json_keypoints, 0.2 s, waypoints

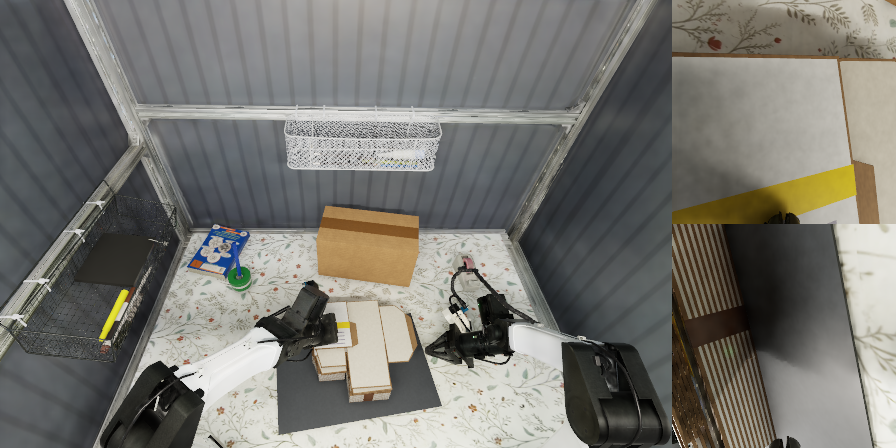R 287 -163 58, 11 78 -62, -15 -61 -78, 0. L 310 97 103, 47 -37 -80, 0 -91 42, 0. Camera -84 62 902, 69 3 -72, 4 -100 0
{"right": {"points": [274.5, -255.7, 132.5, 288.6, -156.5, 65.7, 285.7, -168.6, 50.0]}, "left": {"points": [253.4, 141.5, 198.3, 310.3, 87.7, 106.9, 310.3, 105.8, 98.5]}}

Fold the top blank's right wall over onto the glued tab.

{"right": {"points": [288.2, -237.9, 126.7, 306.1, -132.7, 70.8, 305.5, -143.4, 54.0]}, "left": {"points": [251.1, 143.3, 193.2, 302.9, 92.7, 97.0, 302.4, 111.1, 89.2]}}
